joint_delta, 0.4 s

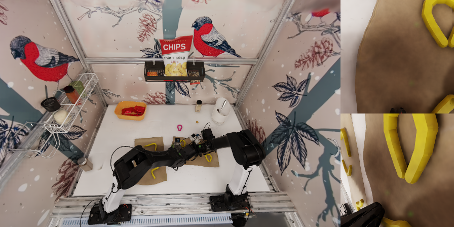R joints 11 107 43 -5 -52 25, 292 -117 20, 8 82 -57, -5 -57 -82, 0. L joints -62 121 77 -27 -27 -52, 278 -54 16, 55 -3 -83, -8 -100 -1, 0. Camera -112 35 858, 67 -7 -74, -8 -100 2

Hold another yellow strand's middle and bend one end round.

R503496497499512505500 L473496496493495470521
